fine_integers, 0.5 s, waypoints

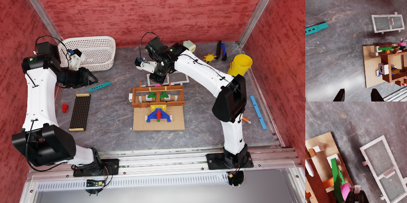R 372 15 165, 30 25 -92, 90 -40 19, 4. L 310 284 245, 37 -45 -81, -14 -89 44, 33. Camera -133 34 831, 49 0 -87, -5 -100 -2
37155,1498,16531,-25227,-16946,-6218,411,30958,28394,24453,26113,-620,5520,3259

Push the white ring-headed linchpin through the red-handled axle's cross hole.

37092,1922,16851,-24921,-17092,-6306,0,30934,28381,24423,26095,-645,5525,3300
